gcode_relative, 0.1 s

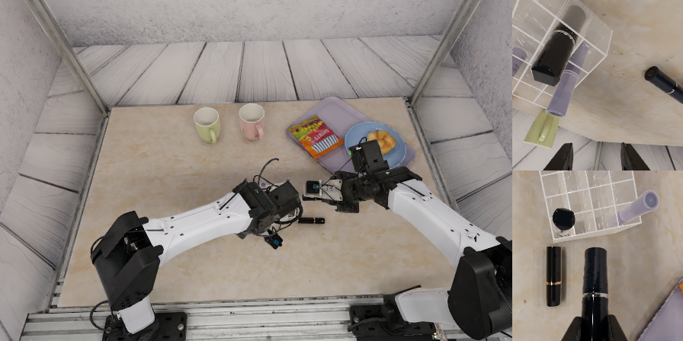R 296 -168 118, 30 43 -85, 95 -7 30, 19. L 259 69 121, 49 27 -83, -71 67 -20, 35. Camera -83 26 873, 53 -1 -85, -3 -100 -1

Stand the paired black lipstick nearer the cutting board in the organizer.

T1 G91 G1 X1.6 Y7.9 Z5.6 A-3.0 B-0.6 C2.4 S7.4
T2 G91 G1 X-1.6 Y8.9 Z-2.0 A-3.6 B1.5 C1.4 S34.8
